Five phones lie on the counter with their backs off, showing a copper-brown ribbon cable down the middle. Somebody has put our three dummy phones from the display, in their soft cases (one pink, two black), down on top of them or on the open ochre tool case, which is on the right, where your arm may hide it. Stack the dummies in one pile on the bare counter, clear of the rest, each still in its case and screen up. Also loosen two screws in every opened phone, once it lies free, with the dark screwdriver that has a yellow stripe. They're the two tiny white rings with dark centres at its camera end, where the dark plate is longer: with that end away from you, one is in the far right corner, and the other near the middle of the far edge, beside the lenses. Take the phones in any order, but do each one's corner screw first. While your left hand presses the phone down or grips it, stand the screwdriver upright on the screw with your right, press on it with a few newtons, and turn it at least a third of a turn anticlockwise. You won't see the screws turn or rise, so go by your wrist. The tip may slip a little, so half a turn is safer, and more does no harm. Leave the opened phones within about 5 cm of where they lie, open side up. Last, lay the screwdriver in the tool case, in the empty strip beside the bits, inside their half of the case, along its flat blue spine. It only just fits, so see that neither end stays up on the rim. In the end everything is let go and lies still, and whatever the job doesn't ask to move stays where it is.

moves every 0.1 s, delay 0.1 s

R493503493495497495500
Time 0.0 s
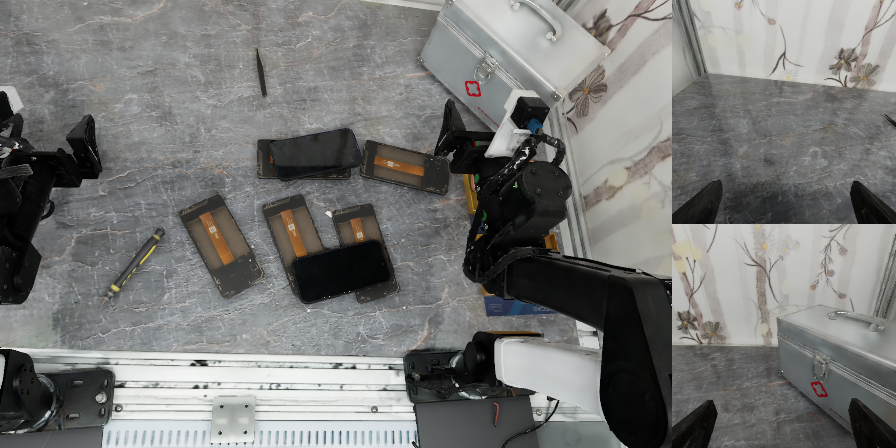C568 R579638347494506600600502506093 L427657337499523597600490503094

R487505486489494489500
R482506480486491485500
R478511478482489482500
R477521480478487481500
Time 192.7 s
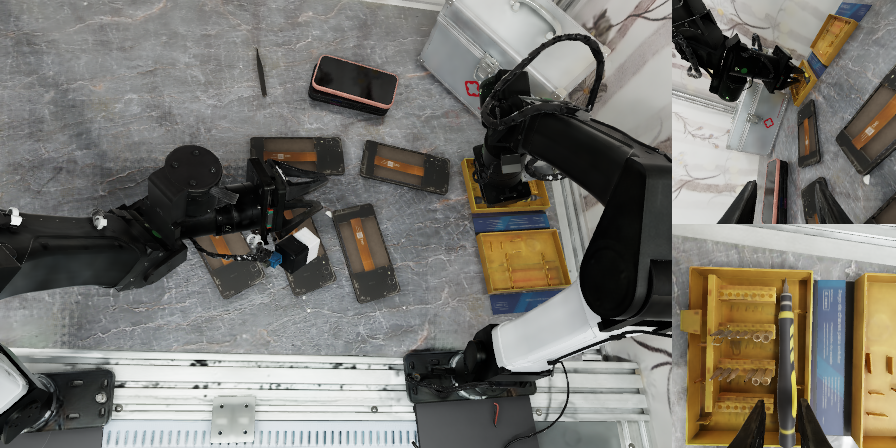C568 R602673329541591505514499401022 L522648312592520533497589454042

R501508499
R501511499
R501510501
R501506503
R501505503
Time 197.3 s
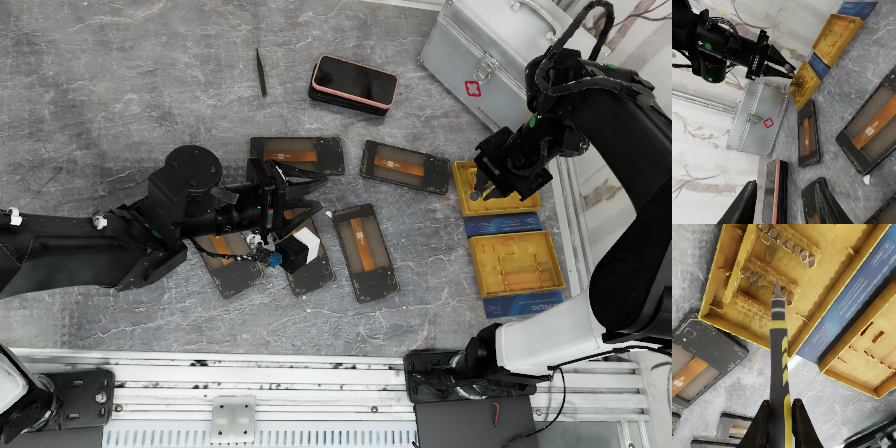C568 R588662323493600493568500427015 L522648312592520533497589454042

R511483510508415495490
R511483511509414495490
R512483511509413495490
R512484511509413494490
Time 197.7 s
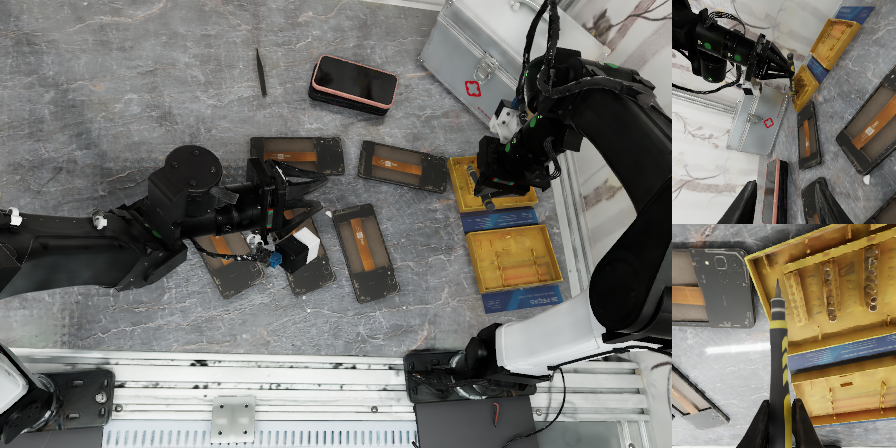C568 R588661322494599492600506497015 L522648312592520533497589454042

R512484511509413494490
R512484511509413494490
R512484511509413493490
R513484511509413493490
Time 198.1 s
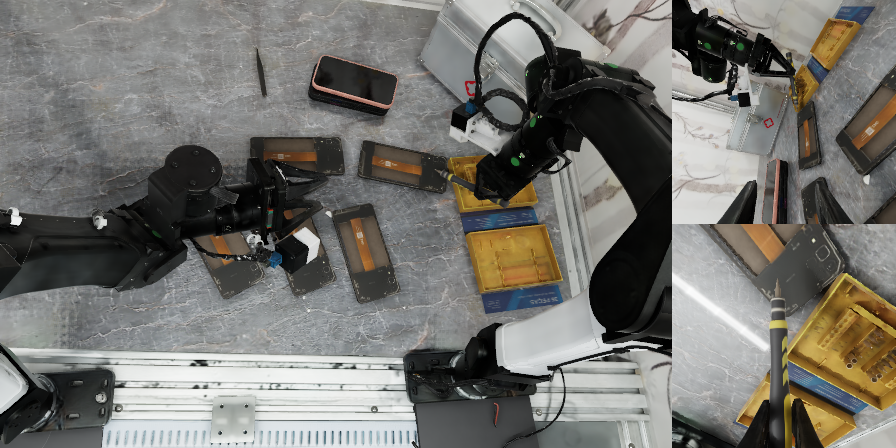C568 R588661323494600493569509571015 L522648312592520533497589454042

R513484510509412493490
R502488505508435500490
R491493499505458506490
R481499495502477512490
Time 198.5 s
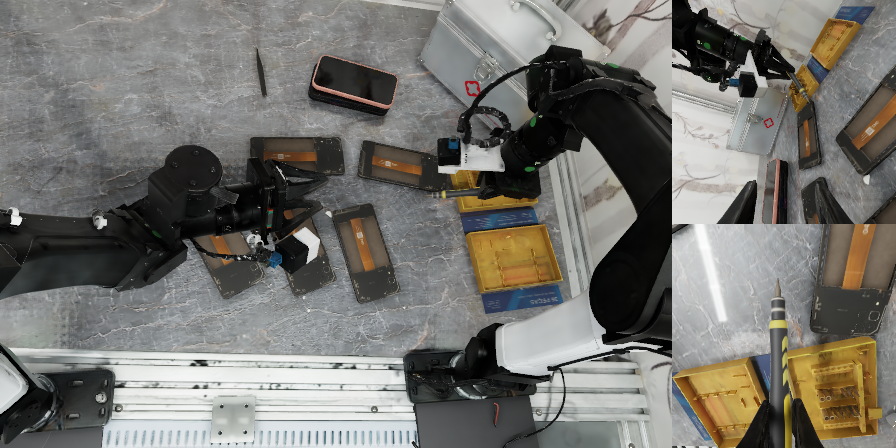C568 R587661323493600494503506600015 L522648312592520533497589454042

R475503490498486516490
R475509489496491518490
R476514490495493519490
R485511492496495513490
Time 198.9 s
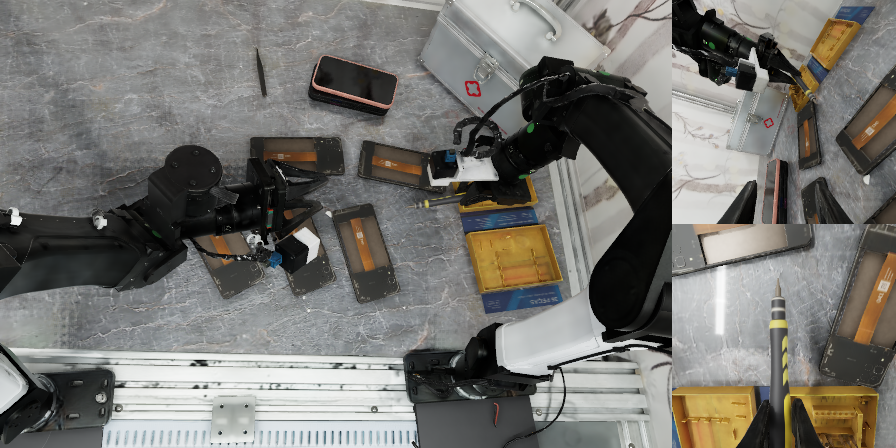C568 R579664320475596490488507599015 L522648312592520533497589454042

R491512497498496511490
R497512502499497510490
R499515502498497510490
R501513501498497507490
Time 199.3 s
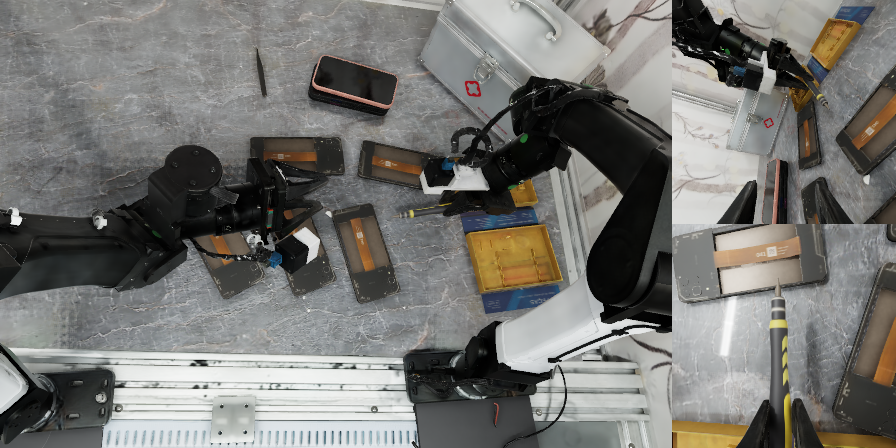C568 R575669317461591484483510598015 L522648312592520533497589454042

R502509502500498504490
R503506502
R504507502
R505508501500498499490
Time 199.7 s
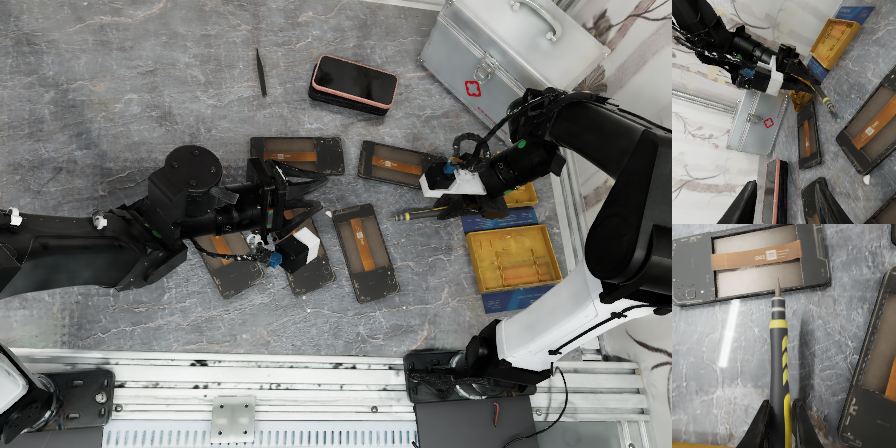C568 R574673317454587483482510598015 L522648312592520533497589454042

R505508501
R506508501
R506505501
R506503501
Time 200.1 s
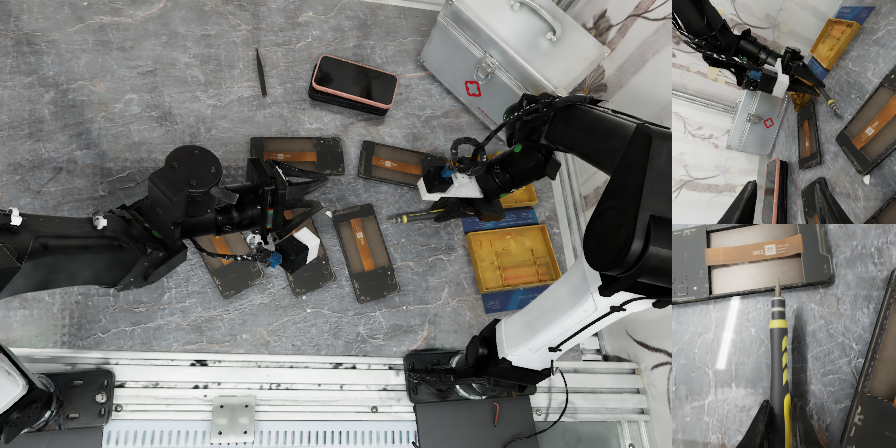C568 R573676317453587482481510598015 L522648312592520533497589454042

R506501501
R506500500
R506500499
R506499499
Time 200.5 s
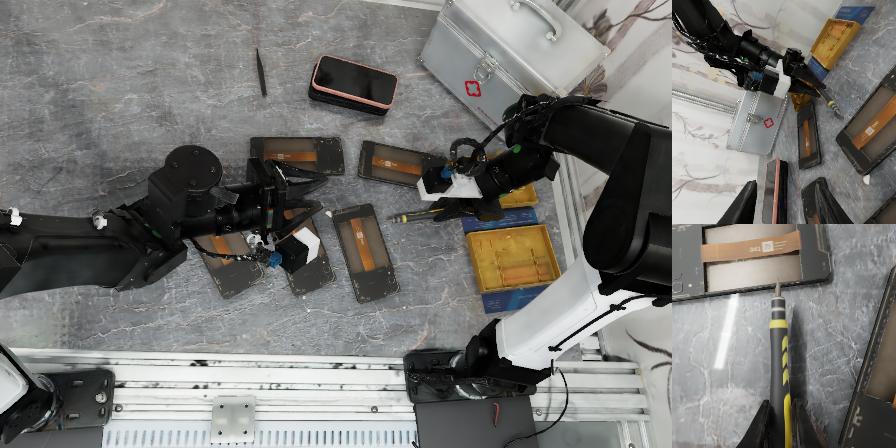C568 R574676318453587483481509598015 L522648312592520533497589454042

R505499499
R505499499
R504499499
R504499500
R502499500
hold
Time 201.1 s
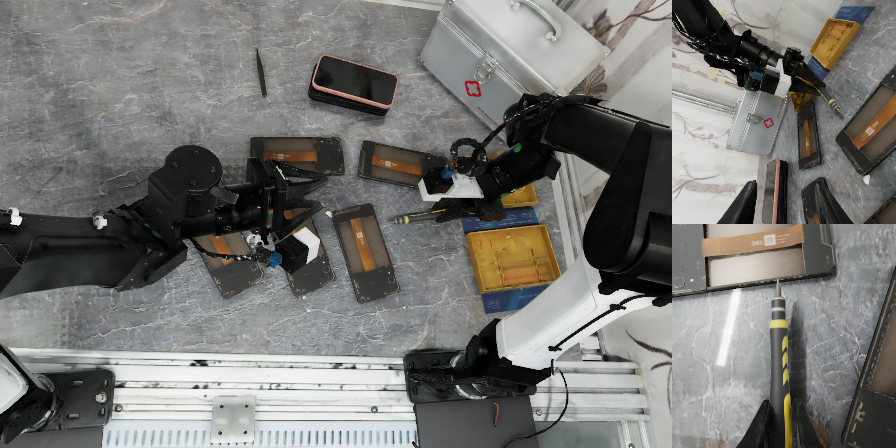C568 R575676318455587482480510598015 L522648312592520533497589454042

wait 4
R499502500
R498505500
R497507500
R496509500
R497508500
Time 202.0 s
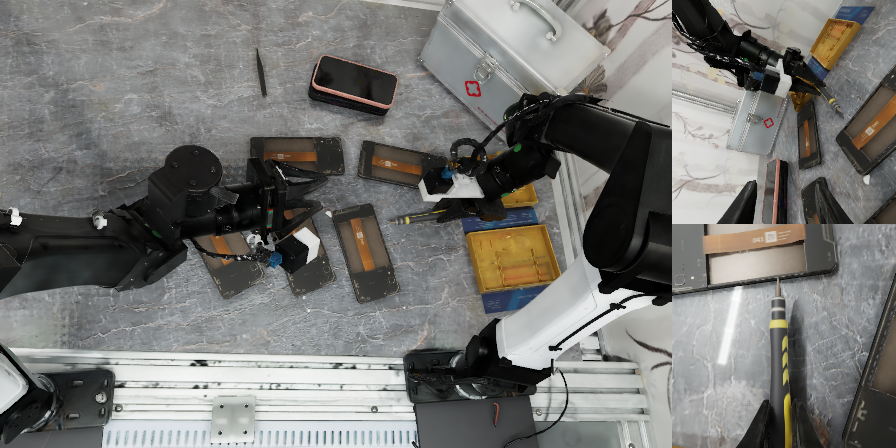C568 R575677318456588481480511597015 L522648312592520533497589454042

R497507499
R497505499
R497505498
R497505498
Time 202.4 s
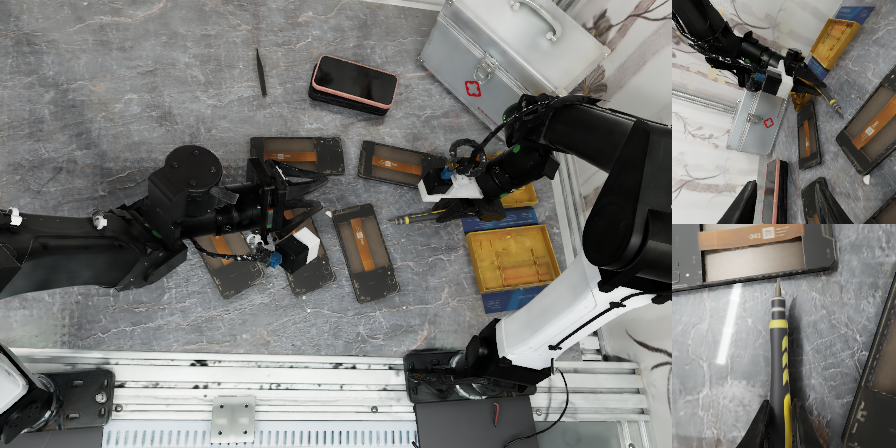C568 R575677318456588482480510597015 L522648312592520533497589454042

R497505498
R497504499
R498502500
hold
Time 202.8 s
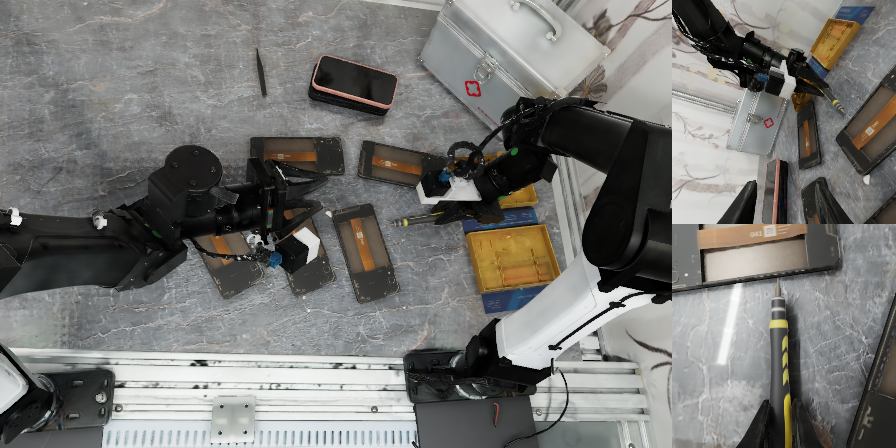C568 R575678317456588482480510597015 L522648312592520533497589454042

hold
hold
hold
R499500500500500501517
R499500500500500501517
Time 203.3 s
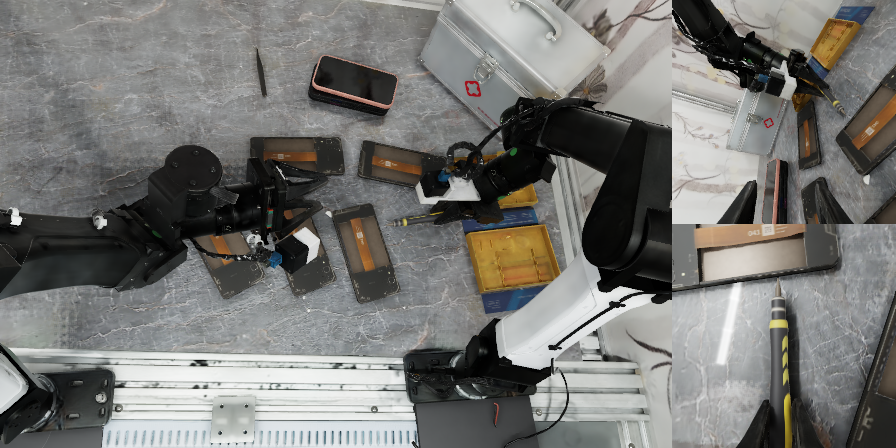C568 R575679317456588482480510598015 L522648312592520533497589454043

R499500500500500501514
hold
hold
hold
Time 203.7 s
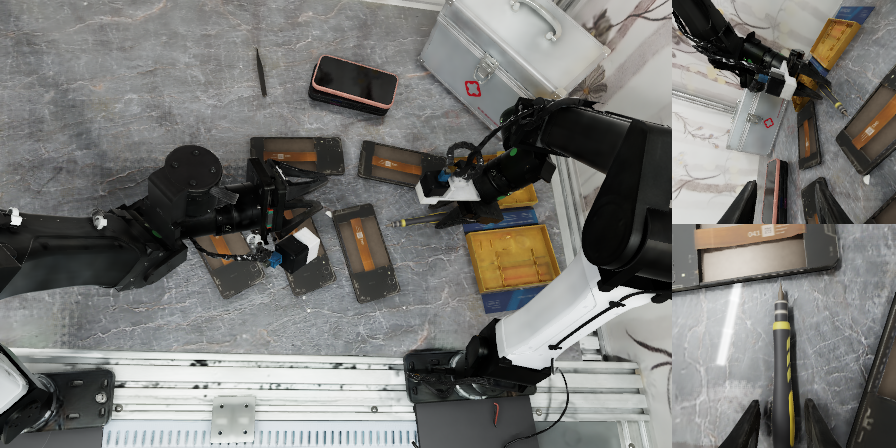C568 R574679317456588482481510598030 L522648312592520533497589454043

R500491500500501499500
R500482499501501497500
R498476499502503490500
R497472500505504484500
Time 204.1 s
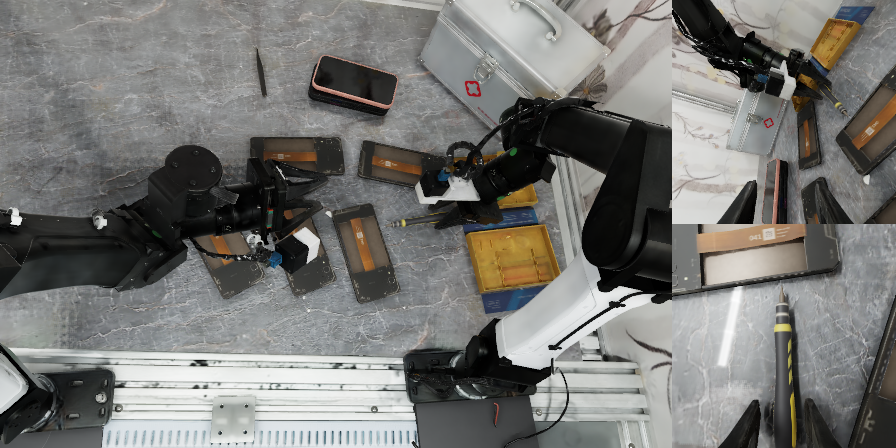C568 R574678317456588482481511598030 L522648312592520533497589454043

R496473500506505478500
R497479497506507475500
R497485495505509474500
R498487497507511473500
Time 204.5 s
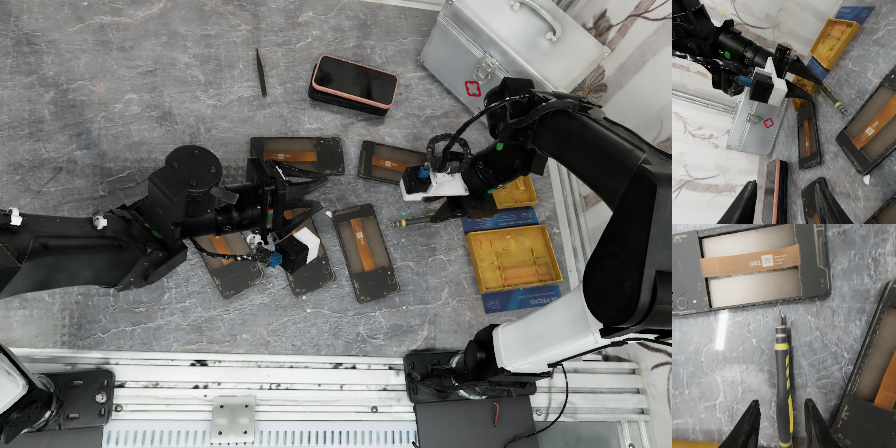C568 R569670316471595488483507598030 L522648312592520533497589454043

R498488501509512473500
R498488503511512473500
R503491506510511480500
R509493508507533486506
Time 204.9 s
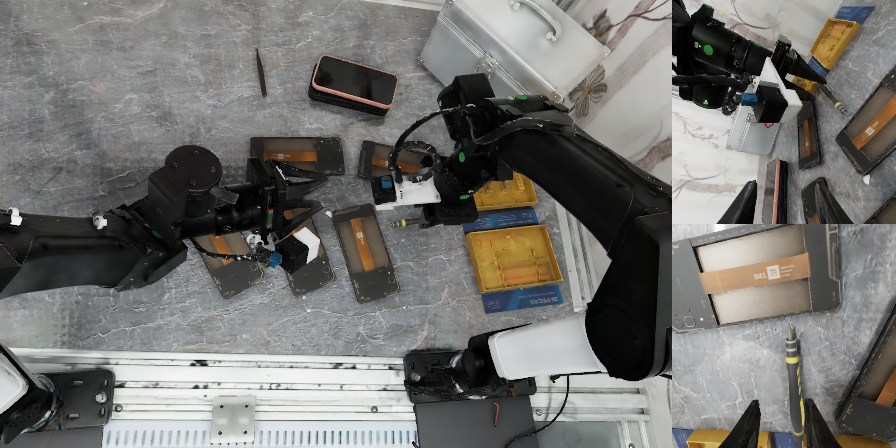C568 R564668313493599493488506599030 L522648312592520533497589454043

R512494510505555491506
R510494510505572493500
R508494509504580495500
R507493509504584495500
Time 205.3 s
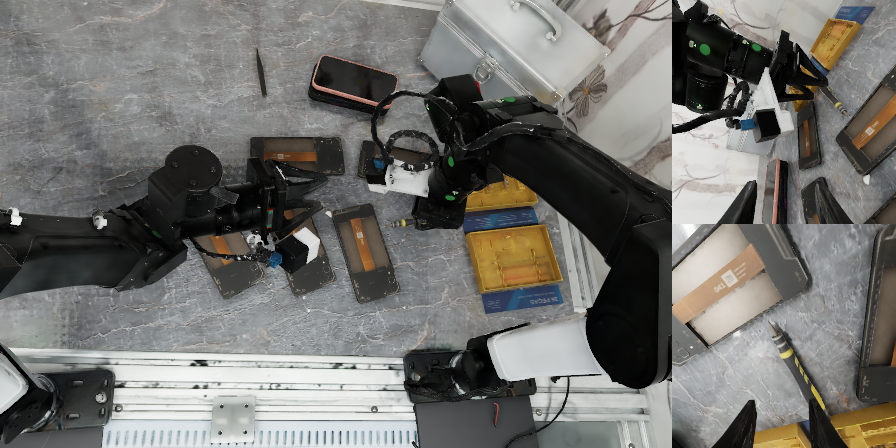C568 R564668313499600494535506593035 L522648312592520533497589454043

R506493509504585496500
R506493509504586496500
R506493509504587496500
R506493509504588497500
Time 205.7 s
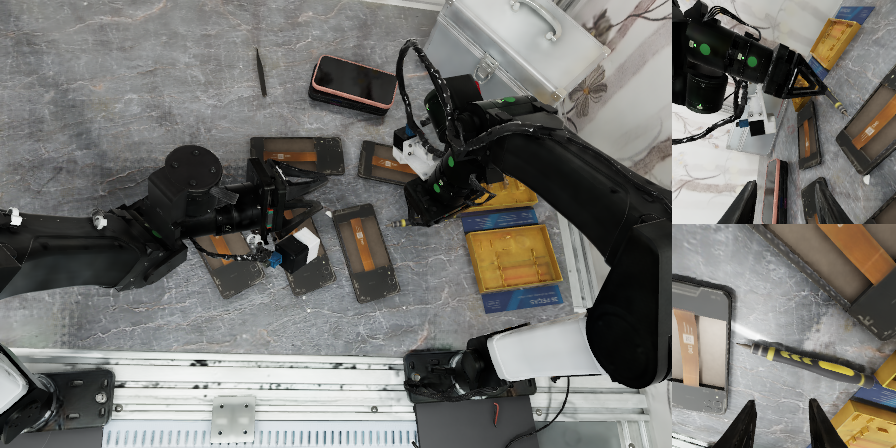C568 R565668313499600493592504540035 L522648312592520533497589454043

R506493510504588497500
R506493510504588497500
R505493510504588497500
R504493509505588498500
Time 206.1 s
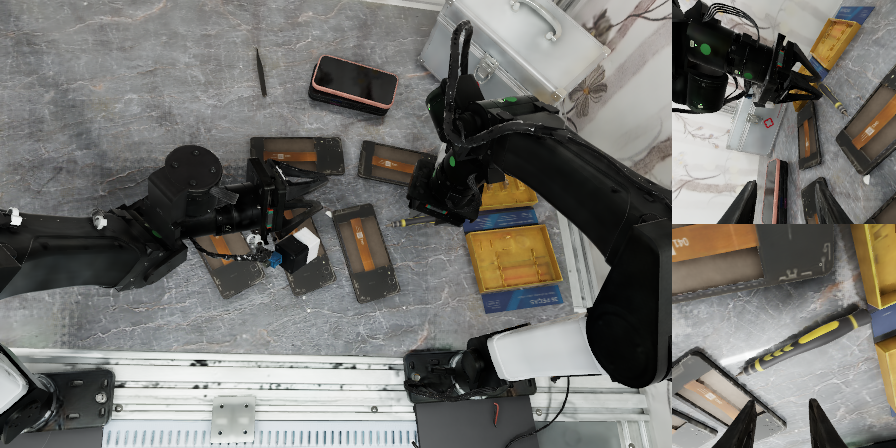C568 R565668313498600493591499460035 L522648312592520533497589454043

R504494509505588498500
R502496509509565491500
R500497510512542485500
R501496511511523485500
